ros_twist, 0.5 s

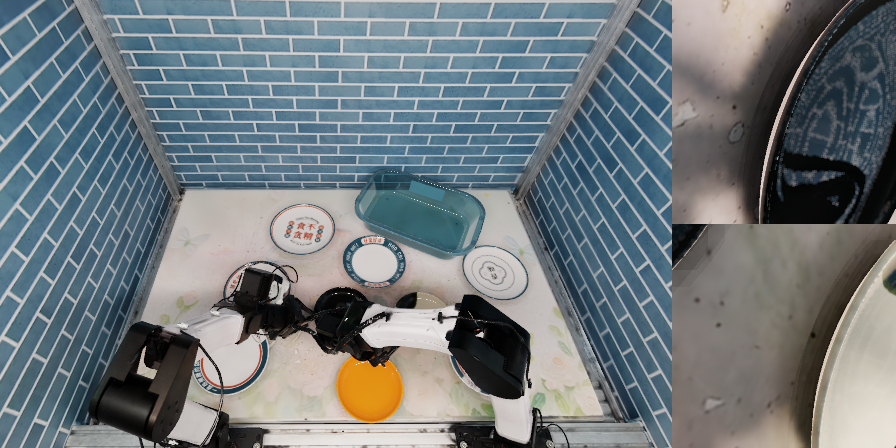R 220 -90 44, 40 -49 -77, 42 -65 63, 33. L 265 118 47, 24 -70 -67, 20 -64 74, 32. Camera -121 60 890, 63 -1 -77, -1 -100 1

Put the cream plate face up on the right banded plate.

right_twist: {linear: {x: 0.000, y: 0.001, z: 0.001}, angular: {x: 0.00, y: 0.01, z: 0.01}}
right_gripper: {position: 0.032}
left_twist: {linear: {x: 0.002, y: -0.001, z: 0.001}, angular: {x: -0.01, y: -0.01, z: 0.00}}
left_gripper: {position: 0.032}
